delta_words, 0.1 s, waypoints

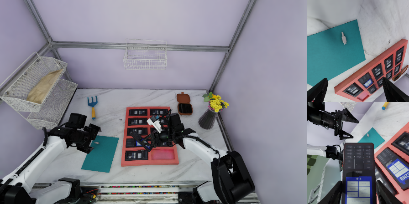R -18 695 332, -92 39 -4, 27 70 66, 54. L -292 742 358, 22 91 36, 32 -41 85, 92. Camera 862, 3 76 65, 100 -3 0

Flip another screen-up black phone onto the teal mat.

R left 44 up 27 away 17 tipnear 17 cw 3 tipleft 12 close 14 L right 38 up 55 near 5 tipaway 21 cw 8 tipright 12 open 1
